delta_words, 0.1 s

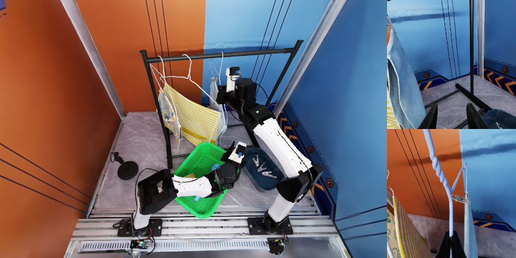R 120 430 603, -33 18 93, 94 16 31, 3. L 200 607 412, 38 -11 92, 92 12 -37, 36. Camera 877, 0 77 64, 100 0 0

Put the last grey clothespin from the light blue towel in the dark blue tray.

R right 0 close 3 L left 44 up 48 near 2 tipaway 5 ccw 6 tipright 8 close 1
